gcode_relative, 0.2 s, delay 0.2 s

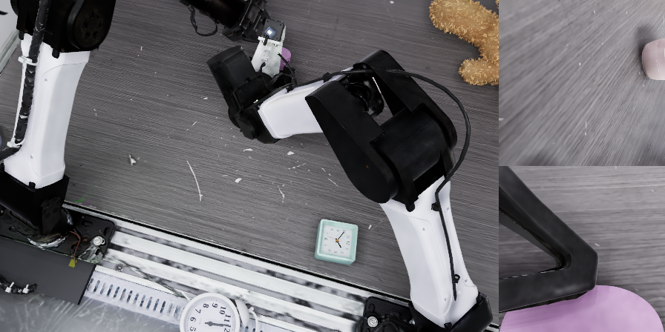R 407 42 13, 87 -2 -49, -3 -100 -1, 56. L 451 48 39, 3 -85 -52, -38 -49 78, 0. Camera -96 -56 703, 38 11 -92, 28 -96 0

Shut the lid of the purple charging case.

T1 G91 G1 X0.0 Y0.0 Z0.0 A0.0 B0.0 C0.0 S46.9
T2 G91 G1 X-0.8 Y-0.1 Z-3.8 A0.0 B0.4 C0.1 S0.5
